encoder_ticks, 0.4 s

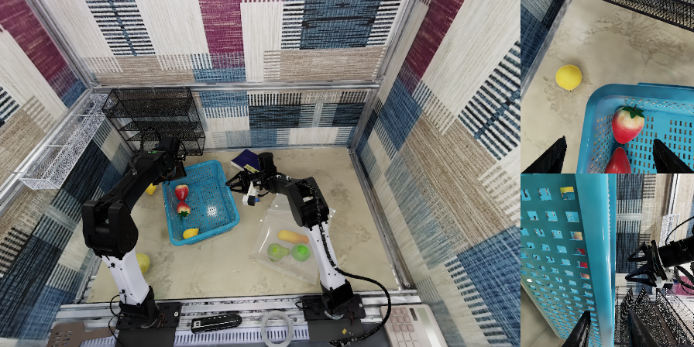R joints 22 140 97 17 -78 -116, 441 47 107, -19 98 -9, 1 9 100, 34. L joints -9 112 99 -53 -23 -28, 470 294 154, 41 33 -85, 42 -89 -15, 79. Camera -110 -75 883, 62 -1 -79, -4 -100 -2
2302,3644,3147,2245,1157,734,34,1943,3322,3179,1441,1782,1734,79

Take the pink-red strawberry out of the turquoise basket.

2302,3644,3147,2245,1157,734,34,1867,3356,3215,1386,1693,1599,80
